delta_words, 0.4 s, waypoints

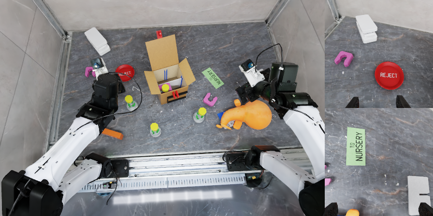R 333 652 341, -13 75 65, 82 -29 49, 94. L -219 618 354, -22 48 85, 96 -7 29, 41. Camera 804, -1 94 34, 100 2 0

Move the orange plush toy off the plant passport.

R left 1 down 14 near 92 tipnear 22 ccw 25 tipright 23 L right 86 down 2 near 12 tipnear 13 ccw 3 tipright 1 close 1
